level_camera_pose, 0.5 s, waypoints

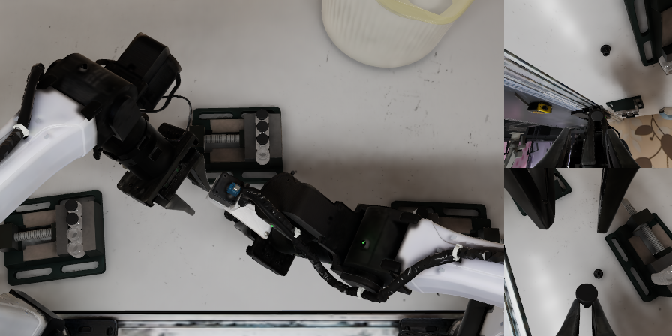R -14 772 191, -60 74 30, 45 0 89, 10. L -82 727 216, 47 84 -26, 54 -4 84, 32. Camera 878, -1 94 33, 100 1 0
R496693298440574530545500589010 L480682304547584474554496584032

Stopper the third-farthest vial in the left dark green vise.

R490688299435566538551500586000 L484684302550581471551499586033
